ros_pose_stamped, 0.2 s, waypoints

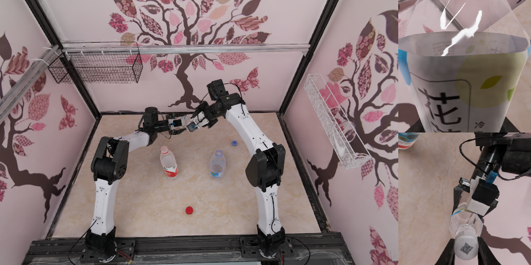R 458 -37 249, 32 61 -72, 52 52 67, 29. L 541 15 147, 38 -91 -18, -72 -17 -68, 59. Camera -141 -46 881, 64 -1 -77, -2 -100 -1
right_pose: {position: {x: 0.4580, y: -0.0375, z: 0.2485}, orientation: {x: 0.321, y: 0.871, z: 0.368, w: 0.047}}
right_gripper: {position: 0.0290}
left_pose: {position: {x: 0.5407, y: 0.0151, z: 0.1465}, orientation: {x: 0.438, y: -0.632, z: 0.625, w: 0.131}}
left_gripper: {position: 0.0592}

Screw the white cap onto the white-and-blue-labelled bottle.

right_pose: {position: {x: 0.4594, y: -0.0366, z: 0.2470}, orientation: {x: 0.322, y: 0.871, z: 0.368, w: 0.047}}
right_gripper: {position: 0.0184}
left_pose: {position: {x: 0.5407, y: 0.0151, z: 0.1467}, orientation: {x: 0.438, y: -0.632, z: 0.625, w: 0.131}}
left_gripper: {position: 0.0484}
